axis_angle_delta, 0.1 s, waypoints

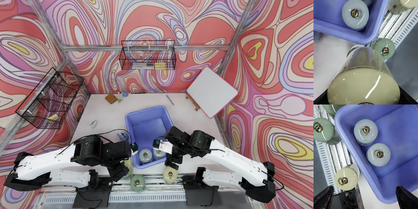R 97 -115 219, 13 37 -92, 97 -23 5, 93. L 44 112 237, 7 -17 -98, -83 -55 3, 80. Camera -125 -54 881, 64 -1 -77, -2 -100 -1

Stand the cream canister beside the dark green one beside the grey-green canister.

right position: 0.1 4.0 -1.1; rotation: 0.06 0.18 0.98 22.1; gripper: 9.4
left position: -4.4 2.1 -0.3; rotation: -0.66 -0.10 0.74 6.1; gripper: 5.6
